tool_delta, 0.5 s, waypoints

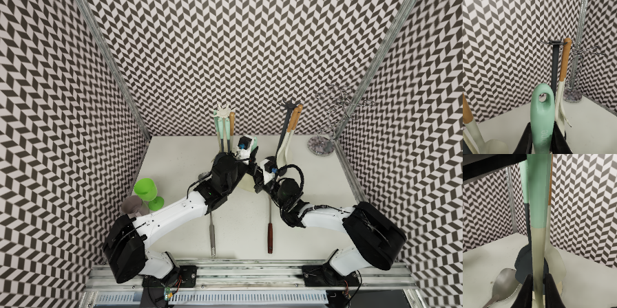R 75 652 456, -62 -7 78, 78 1 62, 9. L 71 537 461, 53 2 85, 85 1 -53, 18. Camera 883, -1 78 63, 100 2 0

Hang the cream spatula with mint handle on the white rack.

R500500500500500500522 L499500500500500500482
